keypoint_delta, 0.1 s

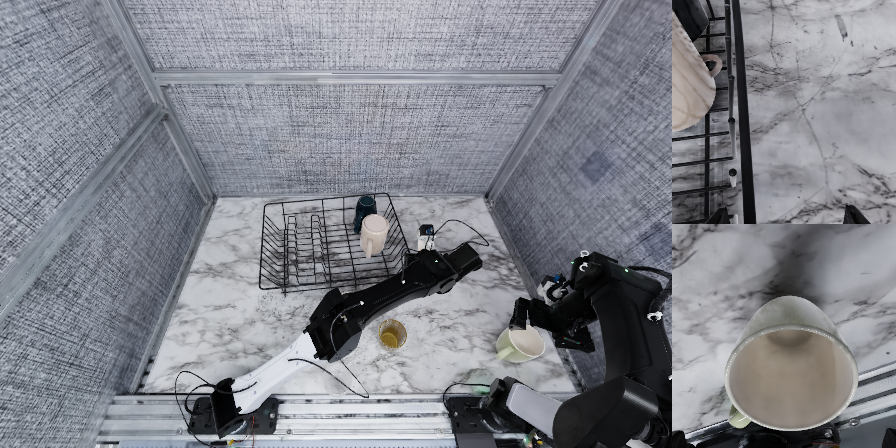R 464 647 206, -1 100 -1, 92 0 -40, 95. L 237 682 431, -1 67 74, 100 1 0, 56. Camera 795, 0 77 64, 100 0 0

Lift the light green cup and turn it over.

R500500500496500502504500498 L497497503491498505500496503
